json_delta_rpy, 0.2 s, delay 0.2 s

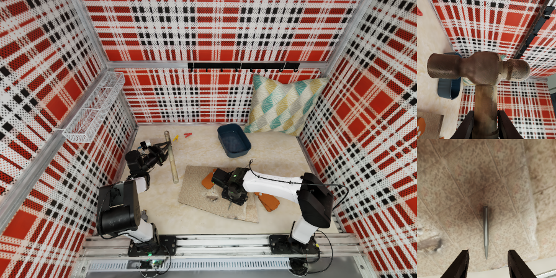R 189 -56 70, 13 -7 -99, -44 -90 1, 41. L 393 258 220, 77 -64 -2, 4 1 100, 22. Camera -123 75 884, 64 -1 -76, -1 -100 1

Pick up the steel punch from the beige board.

{"right": {"position": {"x": 0.3, "y": 0.3, "z": 0.4}, "grip": 0.46}, "left": {"grip": 0.00}}
